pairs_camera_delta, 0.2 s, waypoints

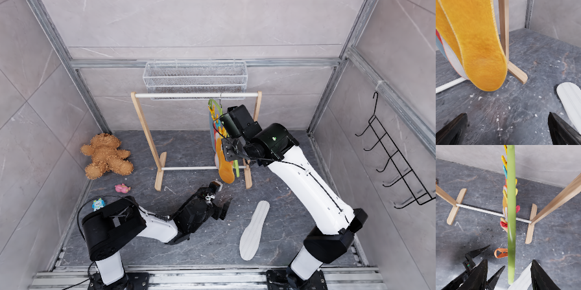R 53 5 694, -15 -1 99, 97 -20 15, 47. L 12 200 868, 57 -38 73, 80 44 -40, 86. Camera 895, 0 -66 -75

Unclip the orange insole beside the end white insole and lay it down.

R: position x=+0 y=+0 z=+0 rotation rx=+0.0 ry=+0.0 rz=+0.0 grip=+1 | L: position x=-21 y=-39 z=-22 rotation rx=+12.7 ry=+3.2 rz=-7.6 grip=+1
